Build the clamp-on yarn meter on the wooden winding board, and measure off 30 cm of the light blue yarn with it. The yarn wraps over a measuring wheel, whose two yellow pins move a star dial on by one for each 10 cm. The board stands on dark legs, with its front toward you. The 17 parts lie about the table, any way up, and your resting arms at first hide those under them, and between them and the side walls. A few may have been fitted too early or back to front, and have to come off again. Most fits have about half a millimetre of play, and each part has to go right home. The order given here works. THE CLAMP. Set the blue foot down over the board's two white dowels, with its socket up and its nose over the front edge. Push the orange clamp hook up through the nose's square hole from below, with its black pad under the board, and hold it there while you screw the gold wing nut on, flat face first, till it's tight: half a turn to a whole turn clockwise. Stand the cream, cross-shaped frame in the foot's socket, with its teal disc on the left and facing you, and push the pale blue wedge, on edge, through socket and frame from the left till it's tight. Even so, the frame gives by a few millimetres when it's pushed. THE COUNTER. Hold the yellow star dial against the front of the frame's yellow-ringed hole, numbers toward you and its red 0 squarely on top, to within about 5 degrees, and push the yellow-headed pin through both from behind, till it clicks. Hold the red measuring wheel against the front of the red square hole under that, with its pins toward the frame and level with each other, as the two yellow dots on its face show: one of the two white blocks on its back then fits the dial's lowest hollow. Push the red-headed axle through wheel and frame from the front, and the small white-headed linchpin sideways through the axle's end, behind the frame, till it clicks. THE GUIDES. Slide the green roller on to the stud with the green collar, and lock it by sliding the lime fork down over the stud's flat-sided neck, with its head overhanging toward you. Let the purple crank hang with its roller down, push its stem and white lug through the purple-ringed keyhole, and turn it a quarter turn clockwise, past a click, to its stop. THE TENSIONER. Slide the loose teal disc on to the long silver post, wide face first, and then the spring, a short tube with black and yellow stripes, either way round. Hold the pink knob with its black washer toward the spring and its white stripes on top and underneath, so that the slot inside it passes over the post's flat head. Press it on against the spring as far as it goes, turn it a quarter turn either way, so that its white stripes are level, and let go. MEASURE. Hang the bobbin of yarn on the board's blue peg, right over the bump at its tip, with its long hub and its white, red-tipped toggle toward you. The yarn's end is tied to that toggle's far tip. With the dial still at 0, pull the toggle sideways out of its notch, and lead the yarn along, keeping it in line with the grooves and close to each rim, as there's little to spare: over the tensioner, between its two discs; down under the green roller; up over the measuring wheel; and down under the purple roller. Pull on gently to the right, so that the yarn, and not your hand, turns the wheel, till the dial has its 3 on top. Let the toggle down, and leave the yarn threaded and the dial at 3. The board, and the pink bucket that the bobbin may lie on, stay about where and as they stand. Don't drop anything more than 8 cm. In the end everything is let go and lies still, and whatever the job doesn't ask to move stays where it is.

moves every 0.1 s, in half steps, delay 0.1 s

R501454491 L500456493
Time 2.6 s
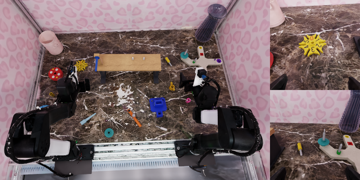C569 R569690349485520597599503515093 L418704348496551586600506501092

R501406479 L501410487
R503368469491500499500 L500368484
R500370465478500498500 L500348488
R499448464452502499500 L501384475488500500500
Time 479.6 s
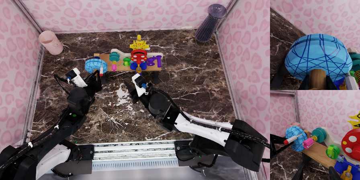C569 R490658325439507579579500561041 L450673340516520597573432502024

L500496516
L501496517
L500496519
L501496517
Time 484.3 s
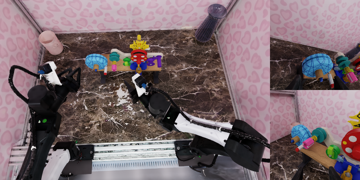C569 R490658325439507579579500561041 L431650334535516592588462473050

R500504500502498497500 L486508473482556541500
R476506502504514498500 L484506472482556538500
R451508503504528500500 L485504467483556536500
R432506508506542501500 L483504466484554535500
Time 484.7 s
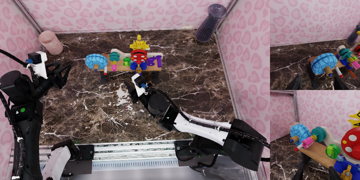C569 R487662325442509581581498559041 L423642336548526584588484455050

R429484513509552508500 L482504464482552533500
R443468521512560512500 L484504460481552531500
R449468523512564514500 L482502456481550528500
R456478522510562511500 L501518452479538515500
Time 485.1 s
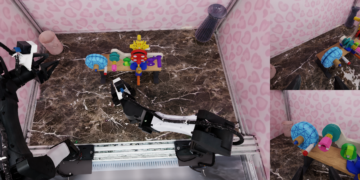C569 R472663326460506591591497540041 L414634338556538574578507437050

R465488523509556508500 L522532448477526500500
R476490520506548506500 L536538449477518488500
R485490517504540505500 L528528461479510485500
R486490512504532505500 L523522470480506483500
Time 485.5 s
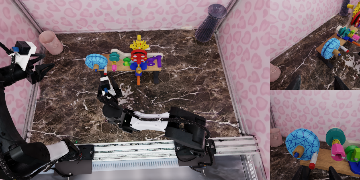C569 R464664330482502598598498518041 L414635334560544567570511430050

R486492508503524502500 L520520475480504483500
R485498505502520501500 L517518480482502484500
R486500503501516498500 L512516484484500488500
R483498501502514501500 L507512488487500490500
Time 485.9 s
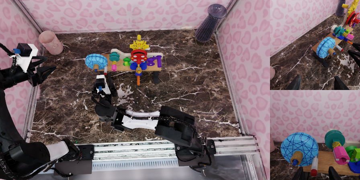C569 R462663332493500600600500507041 L416637332563545564570505428050

R481500500501512498500 L505510491491500492500
R481502500501512498500 L503508495493500496500
R485502498501508498500 L501504498
R490500497
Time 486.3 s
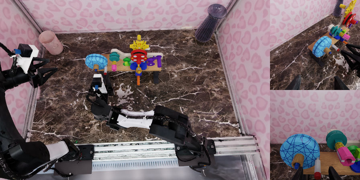C569 R460664333498499600600500502041 L417638331564545562569500428050

R494498494
R493496493
R491498495
R490498494
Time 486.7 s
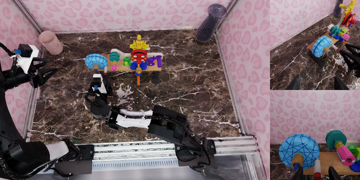C569 R460663333499499600600500501041 L417638331564545562569500428050

R491500495
R495502497
hold
hold
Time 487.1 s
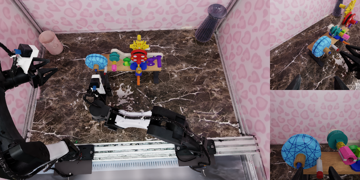C569 R459663332499499600600500501041 L417638331564545562569500428050

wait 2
R503520502
R509540505501502503500
R511554509
R515560514500504500500
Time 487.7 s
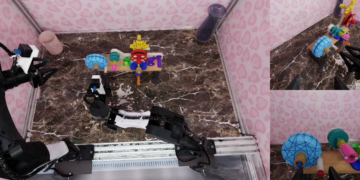C569 R459666332499499600600501501041 L417638331564545562569500428050

R517548515
R516528519502504501490
R518516525502502501490
R516512528500502500495
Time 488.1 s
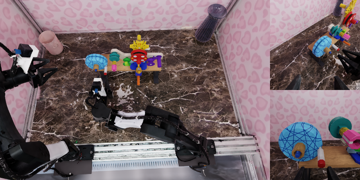C569 R460672334501498600600502499031 L417638331564545562570500428050

R513512522
R507510519
R504510521
R501510522
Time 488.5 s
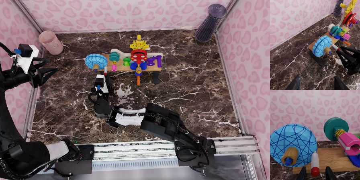C569 R462672337503498600600502497031 L417638331564545562570500428050

R498510522
R497508517
R497506512
R499504509
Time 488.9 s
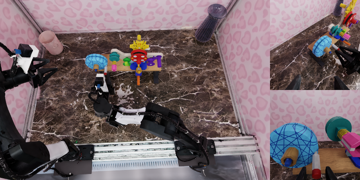C569 R461672338502498600600501498031 L417638331564545562570500428050

R499504509
R499504509
R499504509
R500504507
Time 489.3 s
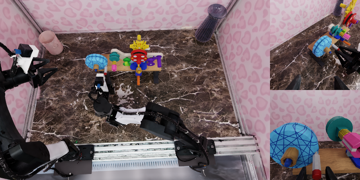C569 R461673339501499600600501499031 L417638331564545562570500428050

R500502504
hold
hold
hold
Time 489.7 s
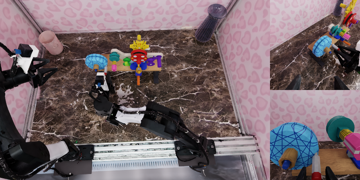C569 R461673340501499600600501499031 L417638331564545562570500428050

hold
hold
R503500499500500500469
R503500499502500501469
R503500499500500500489
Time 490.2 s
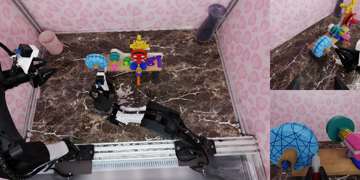C569 R461673340501499600600501499012 L417638331564545562570500428050

R503500499500500500489
R503502499500500500489
R501502498
R501502498
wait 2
R505502503
R509502505
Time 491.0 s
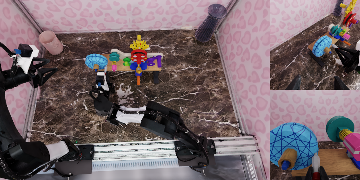C569 R461673340501499600600501499012 L417638331564545562570500428050

R514502504
R518500501
R516494500
R520486503
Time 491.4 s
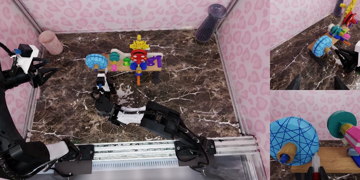C569 R462677340499499600600498501012 L417638331564545562570500428050

R521478501503502507490
R519474500502502508490
R514468499502502508490
R510460499503502511490
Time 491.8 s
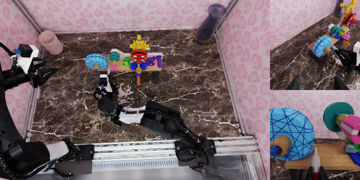C569 R464679340500500600600496500012 L417638331564545562570500428050

R507458500503502511490
R507458500503502511490
R507460500504502509490
R505466499502502508490
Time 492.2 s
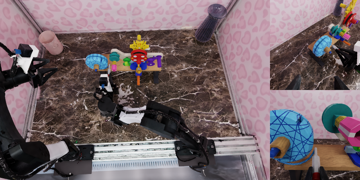C569 R465676340500499600600499500012 L417638331564545562570500428050

R504480500
R503494499
hold
R500506500
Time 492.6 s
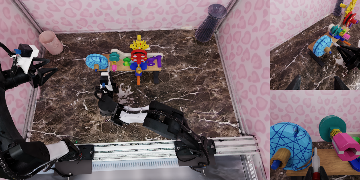C569 R465673340500498600600502500012 L417638331564545562570500428050

R500506500
R500504500
R500504500
hold
hold
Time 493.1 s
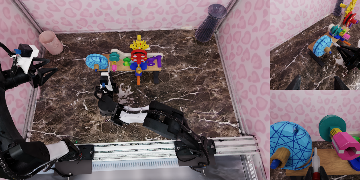C569 R465674340500499600600501500012 L417638331564545562570500428050

hold
R501490503500498500490
R501476505498496499490
R499464506
R497450505
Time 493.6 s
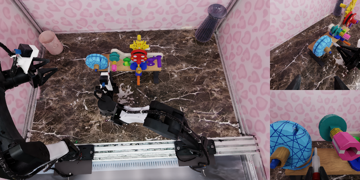C569 R466672340500500600600500500012 L417638331564545562570500428050

R489448503
R481450500
R478448501501496503490
R481446500502496504490
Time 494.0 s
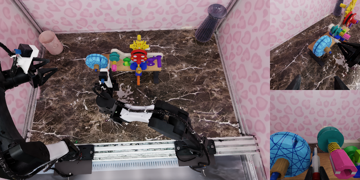C569 R465667341501500600600499499012 L417638331564545562570500428050

R487442499502496504490
R495438497502496504490
R502438497502496504490
R508438495502496504490
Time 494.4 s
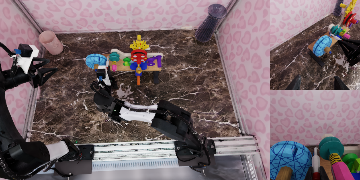C569 R465661342501500600600499499012 L417638331564545562570500428050

R514444497502496504490
R520452498
R526466499
R532478498
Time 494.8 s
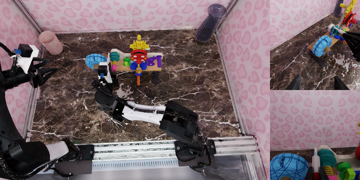C569 R468653341500499600600502500012 L417638331564545562570500428050

R533488499
R535492500
R533498499
R533500499
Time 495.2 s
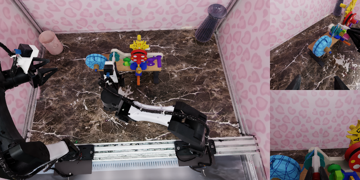C569 R475653341501500600600500499012 L417638331564545562570500428050

R531506500501494503490
R529508502501496505490
R525510501503496507490
R522514499504496509490
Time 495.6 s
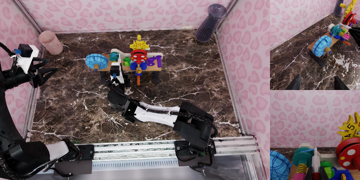C569 R481656341500501600600498500012 L417638331564545562570500428050

R515520498504496509490
R512520500504496509490
R506508501504498509490
R502512501505498508490
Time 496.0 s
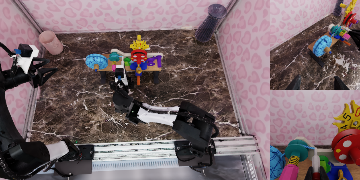C569 R483661341499501600600498501012 L417638331564545562570500428050

R499516502503498507490
R497526501
R495526501
R492532502
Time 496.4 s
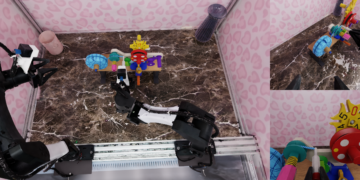C569 R484660340499499600600502501012 L417638331564545562570500428050

R489536503
R489540503
R489542503
R490536501
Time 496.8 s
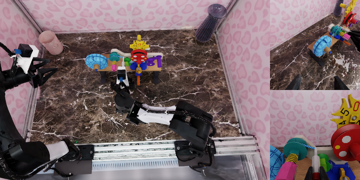C569 R483663341499499600600502501012 L417638331564545562570500428050

R492530502
R493526500
R493524500
R493524500
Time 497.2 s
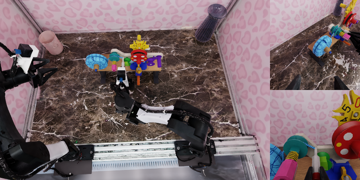C569 R483663341499499600600503501012 L417638331564545562570500428050

R493524500
R495522501
R497514501
R500506500
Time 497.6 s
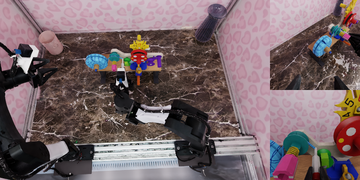C569 R482667341499500600600501502012 L417638331564545562570500428050

hold
hold
hold
hold
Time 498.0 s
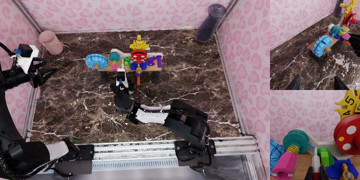C569 R482667341499500600600502502012 L417638331564545562570500428050

R490506501
R484514504
R479520504
R478520505
R484514504
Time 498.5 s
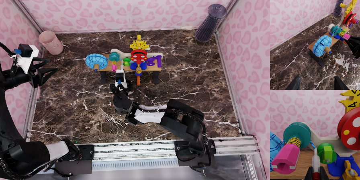C569 R481672341498501600600499502012 L417638331564545562570500428050

R486512503
R493512503
R499514502
R506516501
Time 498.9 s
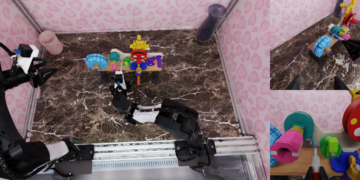C569 R480675342498500600600500502012 L417638331564545562570500428050

R511520502
R518524501
R521524501
R527518502
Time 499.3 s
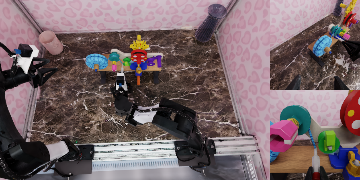C569 R482679341498500600600501502012 L417638331564545562570500428050

R529514502
R529506502
R529498502
R529486502
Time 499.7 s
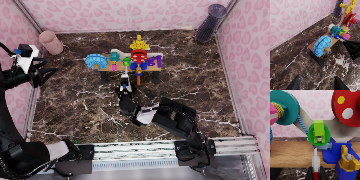C569 R487683341498501600600499502012 L417638331564545562570500428050

R529474502503500507490
R529458502503500507490
R528448501504500509490
R523442500504500509490
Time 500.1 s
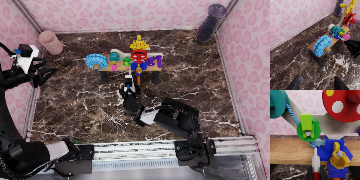C569 R492683341499501600600498501012 L417638331564545562570500428050

R519444500504498509490
R513448498503498507490
R510450499
R504448500
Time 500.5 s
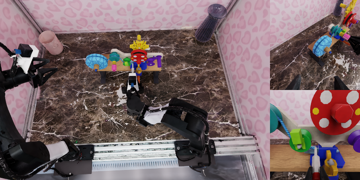C569 R494677341499500600600500501012 L417638331564545562570500428050

R502448501
R497448501
R493446500
R492450502
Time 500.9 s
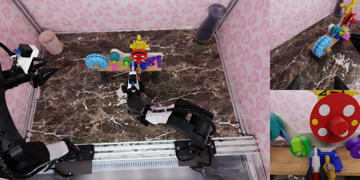C569 R494674341498501600600498502012 L417638331564545562570500428050

R493454503503500507490
R496460502503500507490
R497462501503500507490
R497462501505500508490
